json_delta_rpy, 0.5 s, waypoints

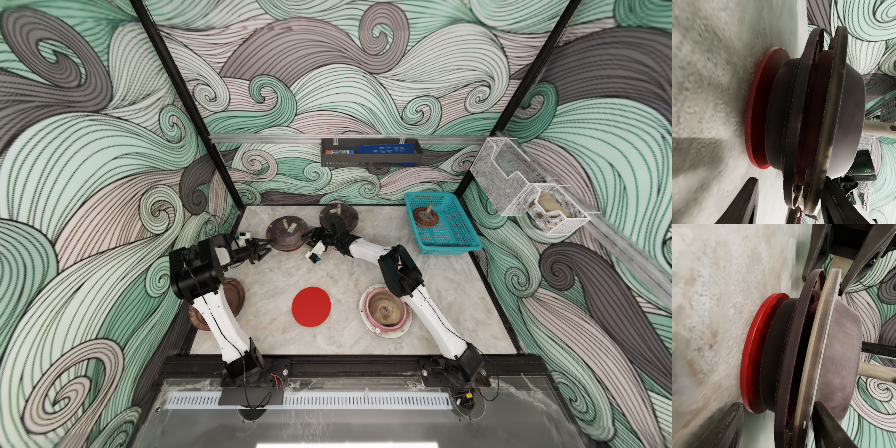R 489 192 44, 24 90 -35, 9 34 94, 46. L 453 357 50, 59 -75 -30, 21 -21 95, 45. Camera -55 60 795, 65 0 -76, 0 -100 0

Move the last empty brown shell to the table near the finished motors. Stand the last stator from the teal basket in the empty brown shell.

{"right": {"position": {"x": -14.3, "y": -72.0, "z": 38.8}, "rotation": {"roll": -0.7, "pitch": 0.7, "yaw": -0.8}}, "left": {"position": {"x": -28.3, "y": 28.3, "z": 31.4}, "rotation": {"roll": 4.2, "pitch": 0.5, "yaw": -0.5}, "grip": 0.62}}
